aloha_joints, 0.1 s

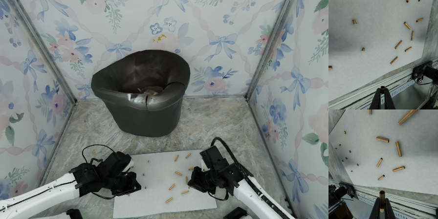R joints 30 52 39 -53 -23 51, 148 -149 118, 14 52 -84, -27 -80 -54, 6. L joints -51 63 43 -40 14 -59, 135 67 120, 10 -54 -84, 2 -84 54, 6. Camera -115 -73 876, 66 3 -75, 0 -100 -4
[-0.889, 1.104, 0.755, -0.691, 0.245, -1.022, 0.06, 0.516, 0.909, 0.684, -0.922, -0.395, 0.896, 0.07]

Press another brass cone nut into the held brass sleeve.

[-0.779, 1.006, 0.691, -0.517, 0.464, -0.911, 0.02, 0.467, 0.916, 0.714, -0.723, -0.622, 0.810, 0.00]
